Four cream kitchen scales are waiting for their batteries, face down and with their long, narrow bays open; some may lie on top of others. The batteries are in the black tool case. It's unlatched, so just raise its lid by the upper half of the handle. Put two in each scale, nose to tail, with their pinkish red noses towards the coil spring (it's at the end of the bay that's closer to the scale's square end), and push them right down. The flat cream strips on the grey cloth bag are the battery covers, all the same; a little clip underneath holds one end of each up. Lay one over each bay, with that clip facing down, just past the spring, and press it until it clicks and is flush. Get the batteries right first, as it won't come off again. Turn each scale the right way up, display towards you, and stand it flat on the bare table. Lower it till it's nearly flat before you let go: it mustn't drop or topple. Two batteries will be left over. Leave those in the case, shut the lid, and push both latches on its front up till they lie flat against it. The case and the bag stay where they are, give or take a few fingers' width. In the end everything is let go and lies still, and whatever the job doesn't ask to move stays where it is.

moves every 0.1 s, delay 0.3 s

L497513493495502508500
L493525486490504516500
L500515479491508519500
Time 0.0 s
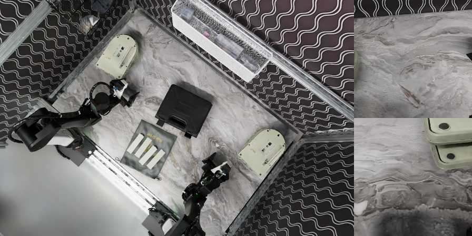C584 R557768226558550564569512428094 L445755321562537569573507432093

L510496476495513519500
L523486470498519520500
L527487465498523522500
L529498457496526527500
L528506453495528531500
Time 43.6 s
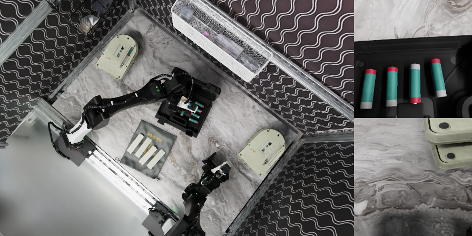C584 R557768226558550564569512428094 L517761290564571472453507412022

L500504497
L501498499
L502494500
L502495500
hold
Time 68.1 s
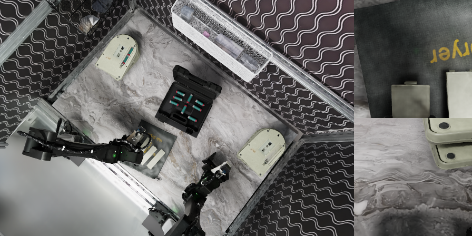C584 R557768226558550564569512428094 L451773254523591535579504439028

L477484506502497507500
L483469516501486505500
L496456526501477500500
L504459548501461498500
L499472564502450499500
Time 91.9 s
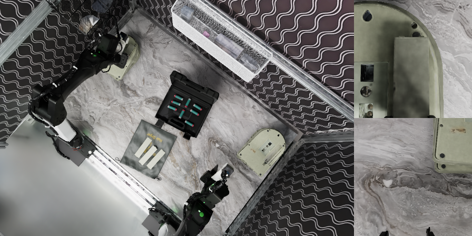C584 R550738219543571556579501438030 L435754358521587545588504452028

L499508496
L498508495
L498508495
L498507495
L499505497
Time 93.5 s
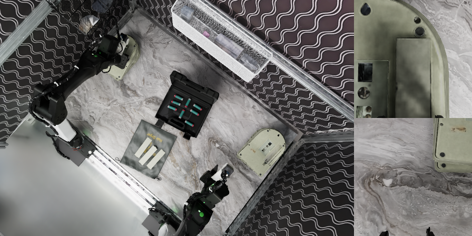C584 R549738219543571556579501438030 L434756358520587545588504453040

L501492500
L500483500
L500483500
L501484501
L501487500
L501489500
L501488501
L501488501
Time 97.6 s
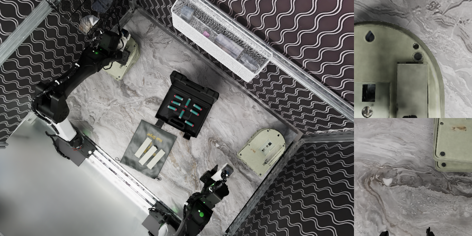C584 R549738219543571556578501438030 L437754362522585547588504453000

L498506497
L498505497
L498504498
L498504497
L499503497
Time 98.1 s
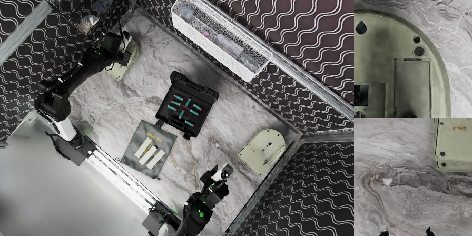C584 R549738219543571556578501438030 L437758362521587546588504453000

L499503497
L498503498
L498503498
L499503498
L499503497
L499503498
L498503498
L499494499501501500500
L499485500503501499500
L500468506511506501500
L501450511520511502500
L494441503530522510500
L488431497540531517500
L483430490547538522514
L482433490550542525506
L482442488551545527500
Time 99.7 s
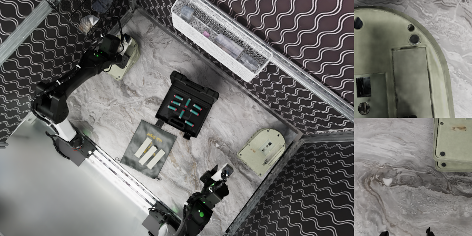C584 R549738219543571556578501438030 L434757359520585548580514441000

L482449486550546528500
L482454486549543526514
L482454488548541524514
L484455493545535519518
L486458496543530515511
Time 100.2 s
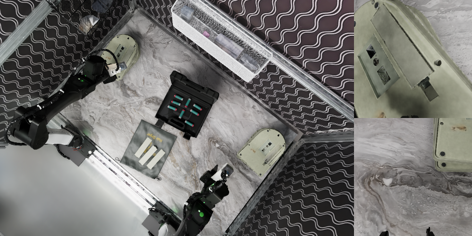C584 R549738219543571556578501438030 L422752344525571565526560424006

L491463501538523509513
L494468505534517505508
L501470511531512500506
L504470515530508496500
L507479516524506494500
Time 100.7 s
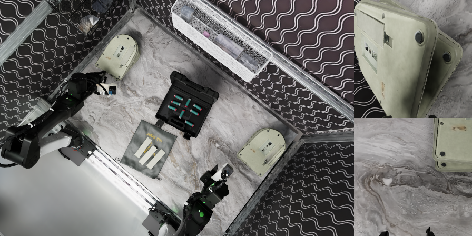C584 R549738219543571556578501438030 L411755334535558574482581445031

L508489515519504493500
L507489513515503494500
L507487512513502494500
L507474515514501493500
L507468516514501493500
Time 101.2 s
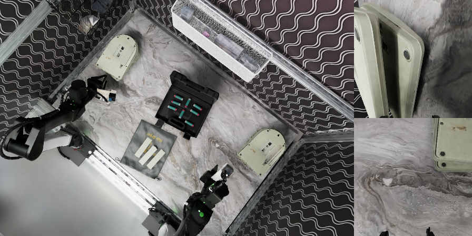C584 R549738219543571556578501438030 L409765332539553576474585454035

L507465516514501493500
L507466515513501494500
L506467514513501494500
L506468514512501494500
L506470513512500494500
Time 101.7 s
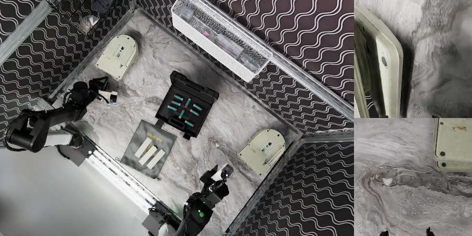C584 R549738219543571556578501438030 L409768332540552576474585455035

L505474511510500495500
L504482508507500497500
L503489505503500498500
L502495503
L501498502
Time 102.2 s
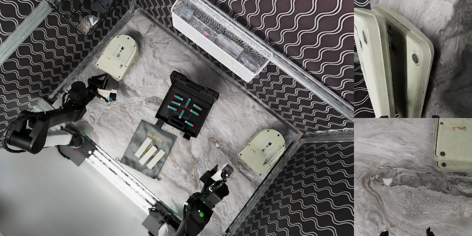C584 R549738219543571556578501438030 L410762335542544580477590463035

hold
hold
hold
L500502499
L500502499
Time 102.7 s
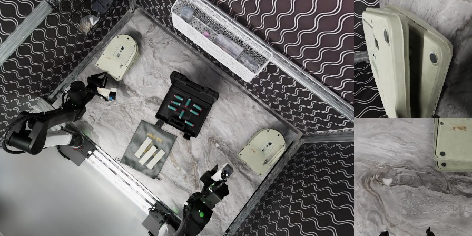C584 R549738219543571556578501438030 L411760336542541581478591465035

L500503499
L500502499
hold
hold
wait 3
L503496507503500499500
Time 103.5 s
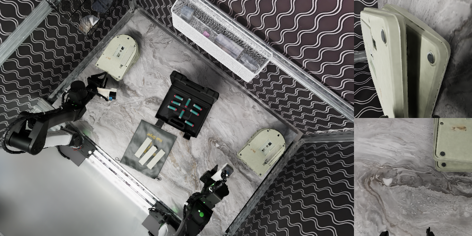C584 R549738219543571556578501438030 L411760336542542580478591464035

L506492513506500498500
L508493517506500497500
L508496518505499498500
L508498517505499498500
L508498516505499498500
L508501515504500498500
L507504514
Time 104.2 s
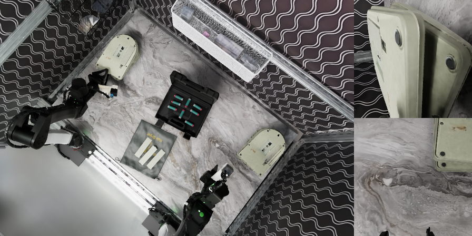C584 R549738219543571556578501438030 L413759340543538582480592467035

L505503510
L503502505
L501500501
hold
L501501500500499500465
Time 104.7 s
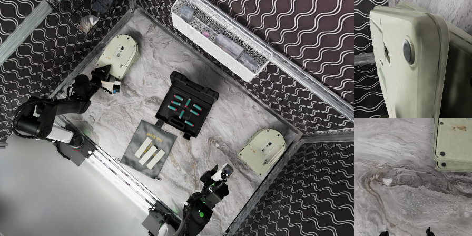C584 R549738219543571556578501438030 L415760345544536583481593470035

L501501500500499500465
L501502500500499500479
L499509498497499502481
L498511497496500502481
L498511497496500502481
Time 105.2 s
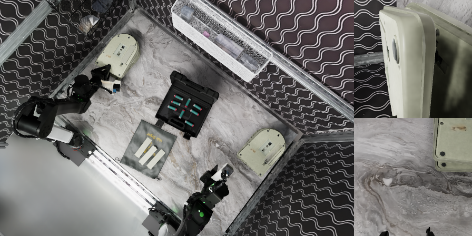C584 R549738219543571556578501438030 L416757346544531584483595474020

L498511497496500502490
L498511497496500502490
L498511497496500502490
L498511497496500502490
L498510497496500502490
L498509497496500502490
L499509497496500502490
L498509498497500502490
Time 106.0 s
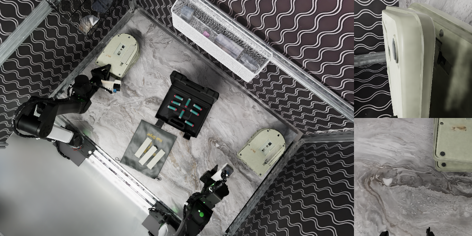C584 R549738219543571556578501438030 L416757346544531584483595474020

L498509497497500502490
L499508497497500502490
L499508497497500502490
L499508497497500502490
L499508497497500501490
L499508497497500501490
L499508497497500501490
L497512494492500503490
L496515490487500505490
L497503492488500505490
L497492493489500504490
L497487492490499504490
L496483491491499503490
L496480490490498502490
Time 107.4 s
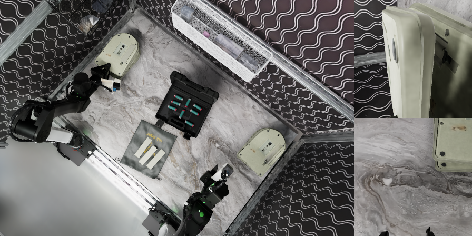C584 R549738219543571556578501438030 L416755347544535583481594470020

L495477490488497500490
L495472488486495498490
L495468487484493497490
L494462487483491495490
L495457488483489494490
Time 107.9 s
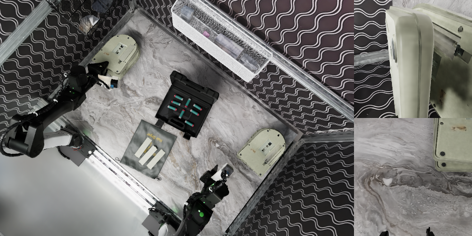C584 R549738219543571556578501438030 L416747346541547578478588459018

L494452489483485491490
L494448491484482489490
L497446490483475484490
L502445491482469480490
L514445493481461474490
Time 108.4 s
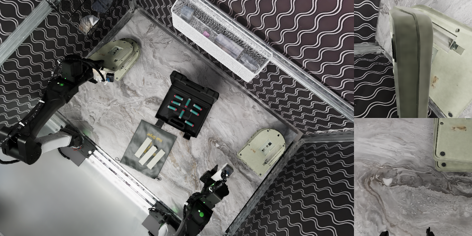C584 R549738219543571556578501438030 L414736342534566567485574434018

L524445494482455469490
L534443498485449462490
L541440502488444457490
L548439509492441450490
L553438515497438446490
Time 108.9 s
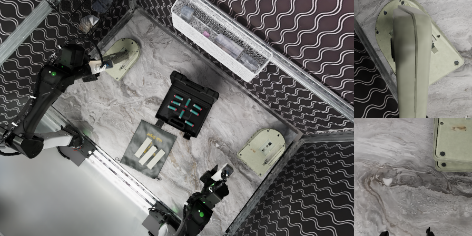C584 R549738219543571556578501438030 L415726334520584550525545414017

L558436520503437439490
L562433523507437433490
L563436521510440427490
L563437520514442423490
L557439516516449424490
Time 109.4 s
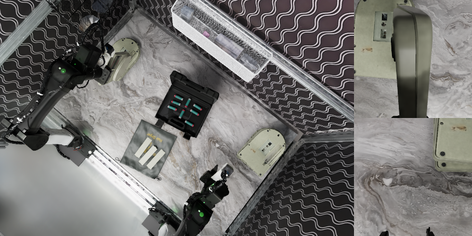C584 R549738219543571556578501438030 L428721327517590540586506450017

L554431517520454424490
L550426523524462425490
L548431524525467426490
L544437523526471428490
L541440521527473427490
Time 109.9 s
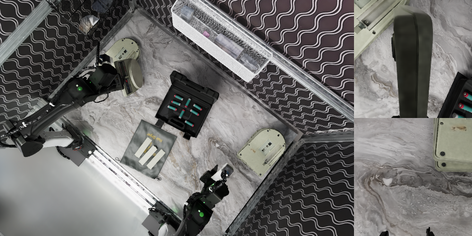C584 R549738219543571556578501438030 L440730320527584546593464510017

L538445518526475427490
L536451514525476426490
L532466508522478431490
L529480503518479436490
L525484500516482444490
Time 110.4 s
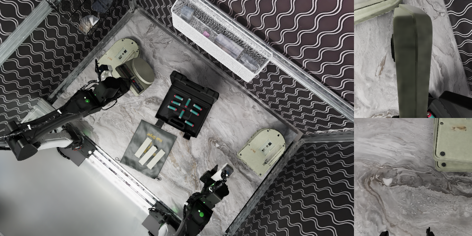C584 R549738219543571556578501438030 L446737321538570560572437528017

L522488499513485451490
L519480502512489459490
L515468505511493467490
L513456508510497474490
L512455508510498478490
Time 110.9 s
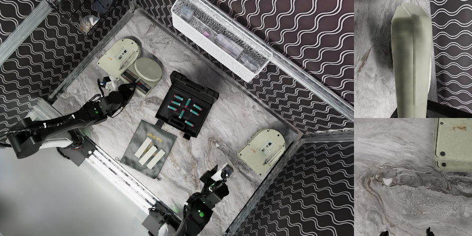C584 R549738219543571556578501438030 L451747319546552572543416533017

L512455508510499480490
L512455508511499480490
L512455508511499481490
L512455508511499482490
L513455508511500482490
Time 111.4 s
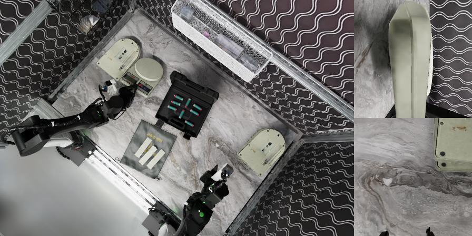C584 R549738219543571556578501438030 L451749319547548574535413535017

L513455508511500482490
L512456508510500483490
L513456508510500483490
L513456508510500483490
L513460508510500484490
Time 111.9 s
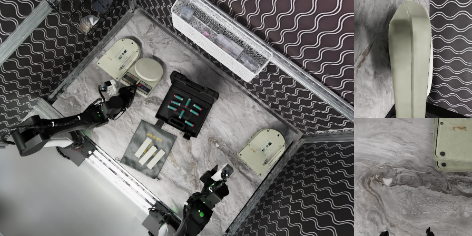C584 R549738219543571556578501438030 L451749319547548574534413535017

L512465507509500486490
L510470506507500488490
L508474505506500490490
L507478505505500492490
L506482504504500493490
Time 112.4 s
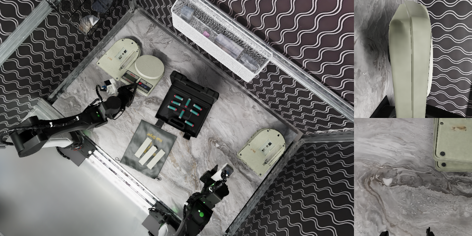C584 R549738219543571556578501438030 L452744319550541576528409531017

L505487503503500495490
L504490502502500497490
L503494501
L501497501
hold
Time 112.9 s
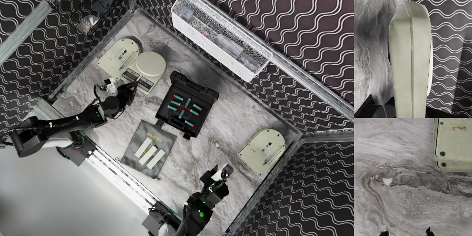C584 R549738219543571556578501438030 L454740320553535577522406527017

L499502500
L499502500
L500502500
L499502500
hold
L499502500
hold
L499502500
hold
L504492501504501494490
L508483501508502488490
L506495501509503488490
L502514499508503490490
L497540496504503497490
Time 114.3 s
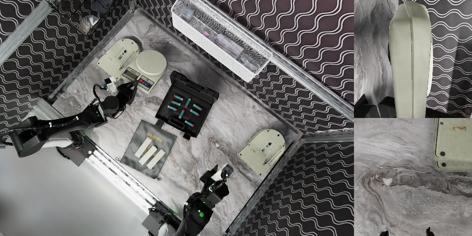C584 R549738219543571556578501438030 L455737321554531578519405525017

L496555494501503501490
L496551493500503502490
L496542493500503501490
L496527492501503499490
L496518492502502497490
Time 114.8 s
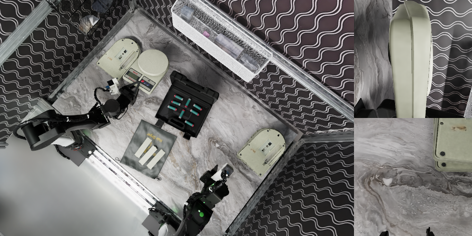C584 R549738219543571556578501438030 L456745321556524579514403519017

L496516491501502497490
L494517491
L492525490499502501490
L491531488497502504490
L490533488495502507490
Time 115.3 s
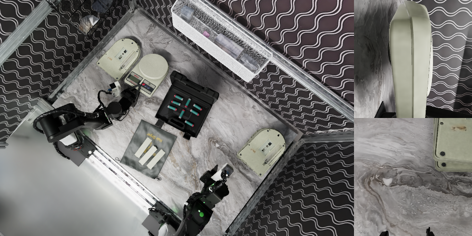C584 R549738219543571556578501438030 L455754321556523579514403518017

L490532488494502508490
L489533489491502510490
L487541487488502513490
L487545487484502515490
L487548486481502518490
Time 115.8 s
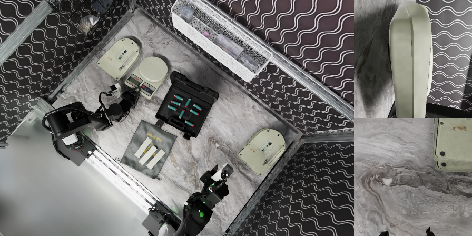C584 R549738219543571556578501438030 L454760320556525579516403519017

L489548488480502518514
L491550489480503518500
L491552489481503517518
L491547489483503514506
L489540490486502512500
L488537490488502510500
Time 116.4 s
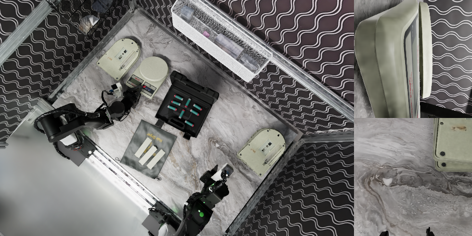C584 R549738219543571556578501438030 L456760320555533577520406527030

L487534489489502510500
L487533489490502509500
L487533489490502509500
L487532490491502509500
L487531490491502509500
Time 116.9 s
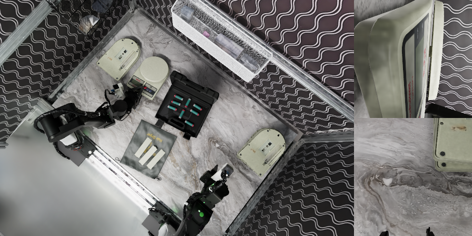C584 R549738219543571556578501438030 L456763320554539575523408531035

L488528491493501509500
L490523492494501507500
L494515495497500505500
L497509497498500503500
L498506499
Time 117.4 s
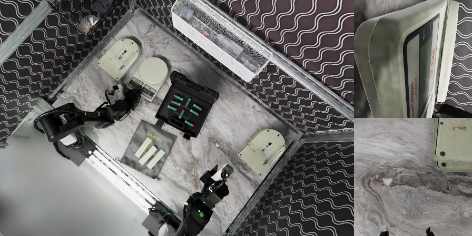C584 R549738219543571556578501438030 L454768318554545571527411536035

L499503500
hold
hold
hold
hold
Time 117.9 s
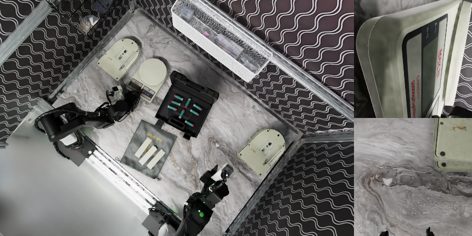C584 R549738219543571556578501438030 L453772317552549570531413539035

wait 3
L498498497
L495498494501499499500
L492498491
L489497490
L483506483499499505500
L477514477496500510500
L474516475494502515500
L471518474492503520500
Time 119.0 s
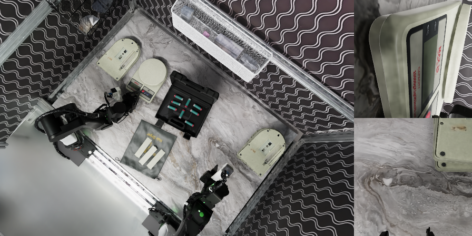C584 R549738219543571556578501438030 L451772316552548570530413538035

L477506480494505522500
L484494485496507522500
L496479490501513520500
L508469492505518518500
L519463491512528519500
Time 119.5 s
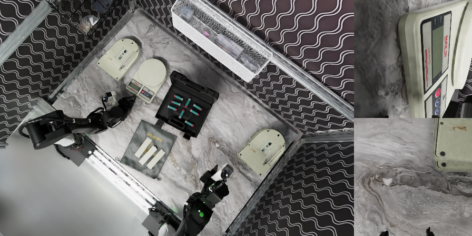C584 R549738219543571556578501438030 L444771308548557567540418540035

L526461490518536520500
L529471488524544523500
L530480487527548525500
L528493487529551528500
L528501486530553529500
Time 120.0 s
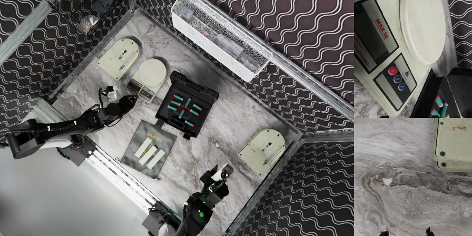C584 R549738219543571556578501438030 L449757307554556563558421520035

L527507486529554529500
L525511485528555529500
L524510485528555528500
L523509485528555527500
L522508485527556527500
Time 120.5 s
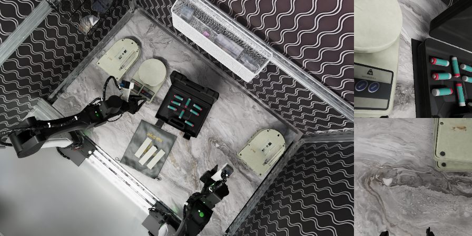C584 R549738219543571556578501438030 L461753304569558543572449453035

L520508485526556527500
L519507487526555526500
L518507487526554526500
L526505490526551522493
L534502493526548518493
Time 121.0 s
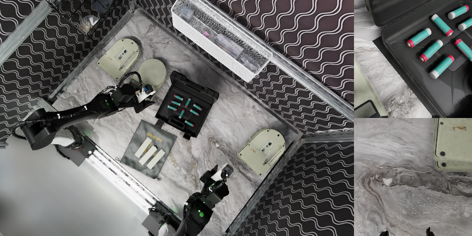C584 R549738219543571556578501438030 L473754303569569521535494407035

L538511490520539513492
L538520488515531510500
L524528487507520509500
L513530489502512509500
L503518492500507506500
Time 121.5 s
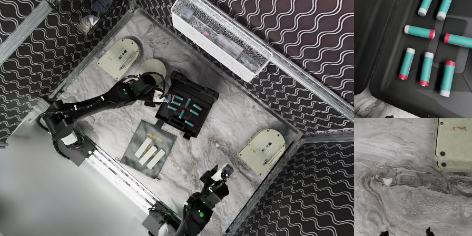C584 R549738219543571556578501438030 L489754304563577511481529406026

L501506494500504504500
L501499495500503502500
L501497495
L501498494
L501498494
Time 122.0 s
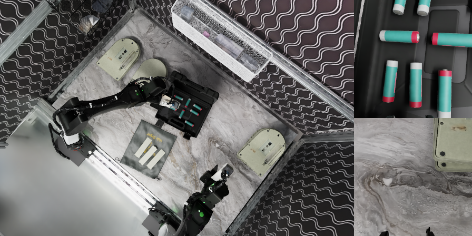C584 R549738219543571556578501438030 L493763303558581507468531411025

L501499494
L500501496
L499502497
L499502498
hold
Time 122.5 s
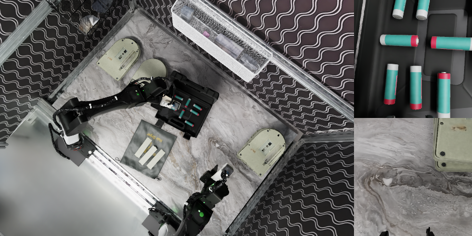C584 R549738219543571556578501438030 L494762302558581507466532411025

hold
hold
hold
hold
hold
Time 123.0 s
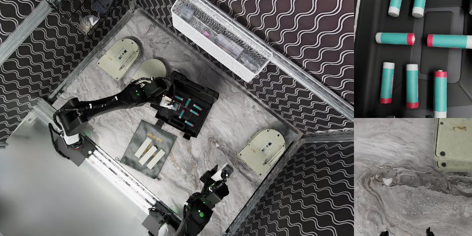C584 R549738219543571556578501438030 L493763301557582506465530411025

L507504500500500498500
L513508502
L517514502
L518516501
L515514501
L514512502
L512510503500499498500
L511511503
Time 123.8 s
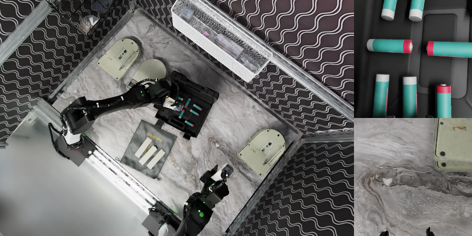C584 R549738219543571556578501438030 L497769301556582504464529412025

L508507503
L505503502
L504499502
L503500501
L503500501
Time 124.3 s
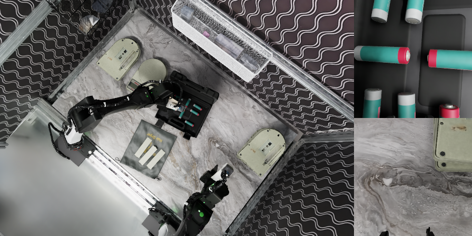C584 R549738219543571556578501438030 L500774301557582504463529412025

L502500501
L502499501500499499494
L501500501500499500494
L500501501500499500488
L500500501500500500489
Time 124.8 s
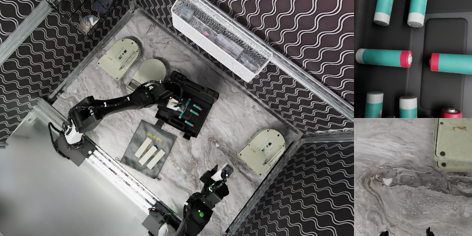C584 R549738219543571556578501438030 L501774301558582504464530412023

L500500501501500500492
L499500501501500500492
L499500501501500500495
L499500501501500500495
L499500501500500500504
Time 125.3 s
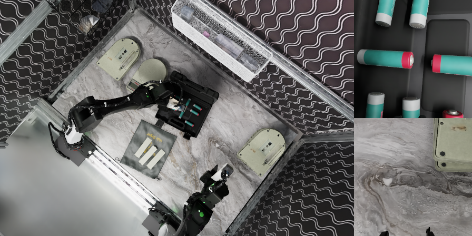C584 R549738219543571556578501438030 L501774301558582504465530411014

hold
hold
hold
L500493501501500499500
L502485502502500497500
